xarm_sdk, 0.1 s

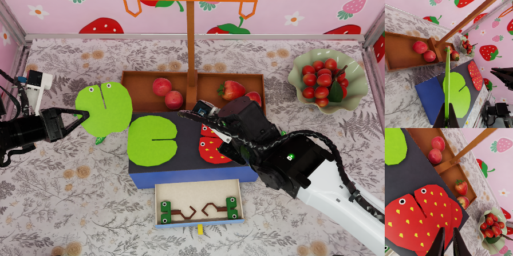R 315 -87 229, 67 17 -72, 68 -54 50, 13. L 339 246 229, 49 -79 -37, -39 -58 72, 3. Camera 5 -6 867, 43 1 -90, 0 -100 -1
right.set_servo_cartesian([315.3, -86.8, 229.2, 145.3, -28.4, 69.6])
right.set_gripper_position(112)
left.set_servo_cartesian([338.9, 246.1, 228.6, 117.4, -36.0, 14.9])
left.set_gripper_position(24)

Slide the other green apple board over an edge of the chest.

right.set_servo_cartesian([332.0, -53.8, 233.2, 139.8, -24.0, 77.4])
right.set_gripper_position(109)
left.set_servo_cartesian([346.6, 257.7, 256.1, 114.4, -48.9, 17.5])
left.set_gripper_position(0)
